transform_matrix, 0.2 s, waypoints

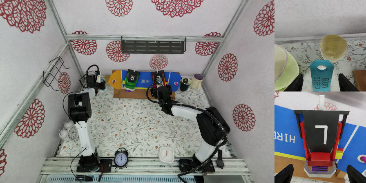R 470 -113 202, 96 -3 -26, 3 -97 24, 92. L 605 361 101, 85 -7 -52, -8 -100 0, 61. Camera -140 60 876, 64 -1 -77, 0 -100 1
right matrix: 0.261 0.033 0.965 0.470 0.243 -0.969 -0.033 -0.113 0.934 0.243 -0.261 0.202; gripper: 0.092
left matrix: 0.518 -0.079 0.852 0.605 -0.044 -0.997 -0.065 0.361 0.854 -0.004 -0.520 0.101; gripper: 0.061

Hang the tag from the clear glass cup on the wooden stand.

right matrix: 0.262 0.033 0.964 0.470 0.244 -0.969 -0.033 -0.113 0.934 0.244 -0.262 0.202; gripper: 0.094
left matrix: 0.519 -0.078 0.851 0.619 -0.056 -0.997 -0.057 0.358 0.853 -0.018 -0.522 0.095; gripper: 0.060
